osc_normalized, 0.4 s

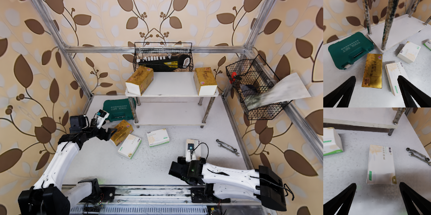R 162 -211 90, 72 -19 -67, -12 -98 15, 93. L 310 249 190, 66 -46 -59, -56 -83 2, 92. Camera -140 -59 887, 65 1 -76, 0 -100 -1

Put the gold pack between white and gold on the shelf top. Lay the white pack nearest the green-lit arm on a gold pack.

[0.002, 0.003, -0.003, -0.002, 0.005, 0.006, -1.00, -0.038, 0.155, -0.417, -0.048, -0.015, 0.023, -1.00]
